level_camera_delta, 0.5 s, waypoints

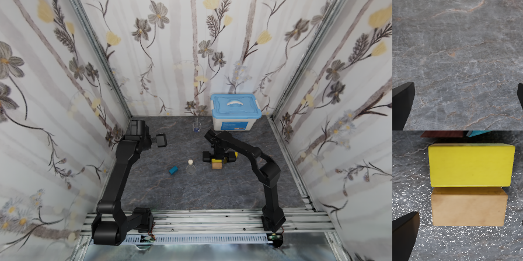R 134 840 437, 2 100 -3, 100 -2 -1, 74. L -227 637 455, 2 74 68, 99 -10 9, 76. Camera 894, 0 77 63, 100 0 0

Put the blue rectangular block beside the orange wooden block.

R595445494516500506499 L561617469446458476501
